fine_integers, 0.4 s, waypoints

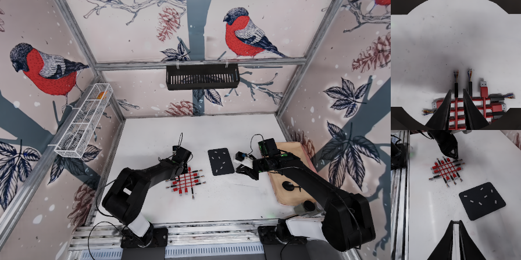R 254 -135 143, 16 68 -71, 97 -25 -2, 12. L 327 169 44, 48 5 -87, 11 -99 0, 21. Camera -101 73 891, 64 0 -77, -2 -100 -1
25404,-13459,14303,-20134,-15372,-8037,1180,32748,16945,4367,-30126,-1661,-7803,2109

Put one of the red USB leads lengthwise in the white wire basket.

25411,-13457,14313,-20133,-15373,-8041,0,33052,16901,1870,-30140,-1565,-7472,2080
